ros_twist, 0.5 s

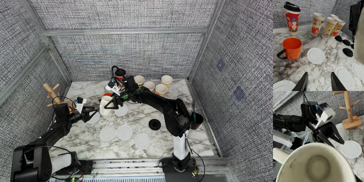R 280 108 258, -25 92 -28, 87 9 -48, 77. L 299 213 171, 60 -75 -28, -69 -67 29, 40. Camera -170 -67 874, 66 0 -75, -2 -100 -2

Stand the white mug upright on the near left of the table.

right_twist: {linear: {x: 0.032, y: 0.040, z: -0.113}, angular: {x: -0.27, y: -0.28, z: -0.20}}
right_gripper: {position: 0.070}
left_twist: {linear: {x: 0.068, y: 0.082, z: -0.081}, angular: {x: 0.43, y: 0.23, z: 0.01}}
left_gripper: {position: 0.040}
